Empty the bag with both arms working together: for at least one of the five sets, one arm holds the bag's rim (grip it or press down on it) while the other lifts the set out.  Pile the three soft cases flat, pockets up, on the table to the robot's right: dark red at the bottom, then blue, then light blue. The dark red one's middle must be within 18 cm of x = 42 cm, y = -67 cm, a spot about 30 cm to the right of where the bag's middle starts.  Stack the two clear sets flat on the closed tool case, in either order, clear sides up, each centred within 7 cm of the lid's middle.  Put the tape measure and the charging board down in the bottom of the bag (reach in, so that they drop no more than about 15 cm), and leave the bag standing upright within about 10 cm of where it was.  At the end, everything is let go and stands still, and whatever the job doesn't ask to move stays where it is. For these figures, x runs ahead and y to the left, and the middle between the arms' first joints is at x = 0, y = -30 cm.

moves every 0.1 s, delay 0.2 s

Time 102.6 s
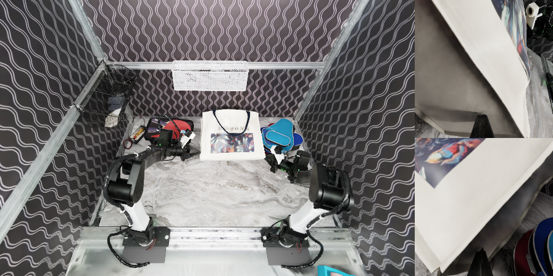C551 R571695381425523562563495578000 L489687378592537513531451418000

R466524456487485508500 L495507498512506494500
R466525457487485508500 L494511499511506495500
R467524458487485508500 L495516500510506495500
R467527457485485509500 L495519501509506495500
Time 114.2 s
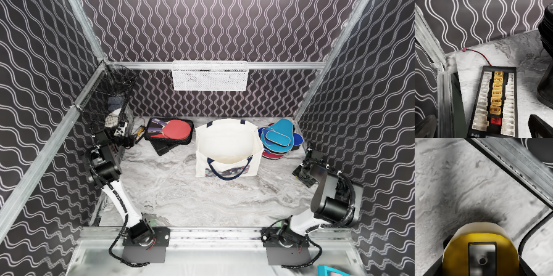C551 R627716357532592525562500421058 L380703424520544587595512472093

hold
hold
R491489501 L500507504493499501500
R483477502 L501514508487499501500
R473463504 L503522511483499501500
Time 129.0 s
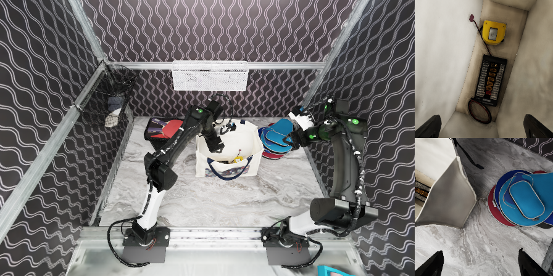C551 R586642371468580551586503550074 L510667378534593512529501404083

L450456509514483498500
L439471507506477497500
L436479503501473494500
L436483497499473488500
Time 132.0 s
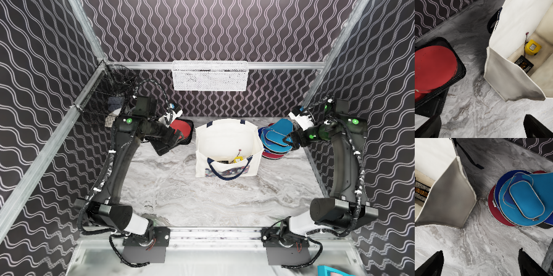C551 R586642371468580551586503550074 L465642374543577547575498434084

done
